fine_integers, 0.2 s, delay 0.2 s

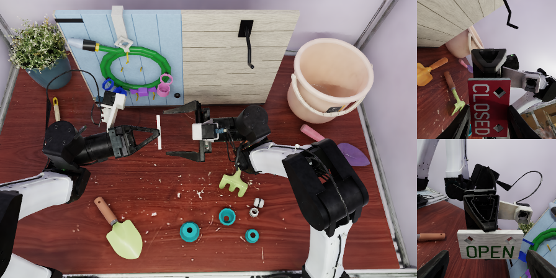R 328 36 210, -10 99 6, 88 6 47, 87. L 325 76 211, 26 -97 3, -46 -10 88, 43. Camera -7 -7 861, 44 -6 -90, -2 -100 5
32845,3649,21005,-8148,-15228,-15275,8713,32502,7602,21101,15622,-1828,5947,4308

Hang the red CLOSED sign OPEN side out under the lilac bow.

33340,4245,20706,-8222,-15177,-15307,8754,32501,7602,21100,15622,-1828,5946,0
